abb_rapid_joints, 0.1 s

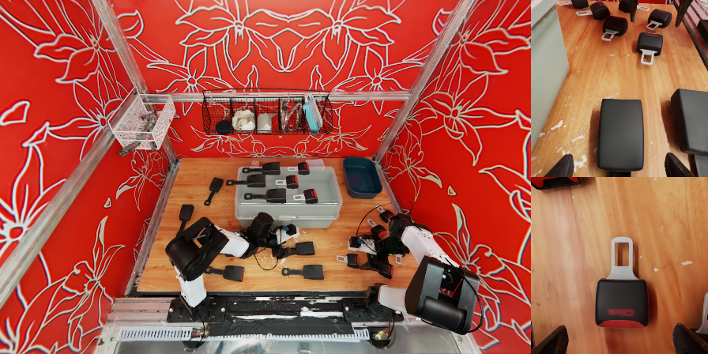R joints -22 74 39 -63 -24 -105, 166 -301 60, 4 42 -91, 99 -15 -2, 77. L joints -44 103 36 33 37 21, 217 -49 64, 5 -90 -44, -100 -7 2, 69. Camera -129 66 887, 65 0 -76, 0 -100 0
T_ROB_R: MoveAbsJ [-22.5,73.7,38.9,-63.3,-23.8,-105.4], vmax, fine, tool0;
T_ROB_R: g_MoveTo 76.6;
T_ROB_L: MoveAbsJ [-43.8,102.7,36.2,32.9,37.2,21.0], vmax, fine, tool0;
T_ROB_L: g_MoveTo 68.9;

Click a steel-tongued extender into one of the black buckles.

T_ROB_R: MoveAbsJ [-20.7,74.6,34.0,-55.7,-24.0,-102.6], vmax, fine, tool0;
T_ROB_R: g_MoveTo 75.6;
T_ROB_L: MoveAbsJ [-45.5,109.7,37.3,39.5,36.5,20.6], vmax, fine, tool0;
T_ROB_L: g_MoveTo 68.1;
